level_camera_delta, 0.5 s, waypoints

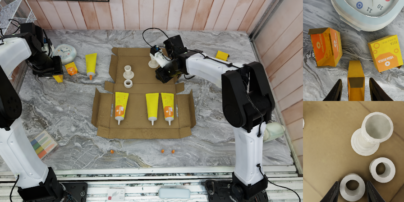R 66 682 484, -33 87 37, 74 -1 68, 44. L -387 657 462, -5 97 25, 98 0 19, 43. Camera 702, 3 89 45, 100 -3 0

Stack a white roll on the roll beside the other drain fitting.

R501485499500500500486 L500449502503500500501
